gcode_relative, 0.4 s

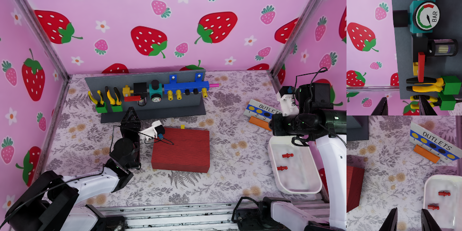R 254 -328 263, 50 -1 -87, -1 -100 0, 32. L 349 165 225, 100 3 4, 4 6 -100, 37. Camera -90 42 874, 55 -4 -84, -5 -100 1

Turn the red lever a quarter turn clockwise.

T1 G91 G1 X0.0 Y0.0 Z0.0 A0.0 B0.0 C0.0 S32.4
T2 G91 G1 X-12.9 Y-0.4 Z5.5 A0.1 B0.0 C0.1 S54.4
